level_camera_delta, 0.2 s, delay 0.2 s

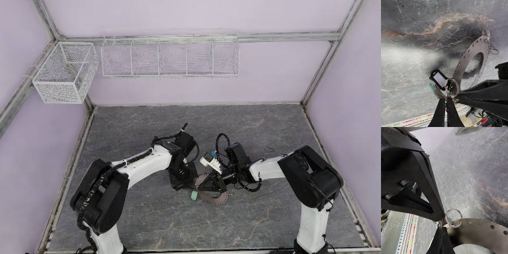R 40 803 365, -91 32 -27, 4 71 70, 2. L 6 791 366, 39 92 -8, 89 -35 28, 2. Camera 871, 0 77 64, 100 0 0

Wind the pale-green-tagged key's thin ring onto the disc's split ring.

R499498502501500500498 L498498507504499503498
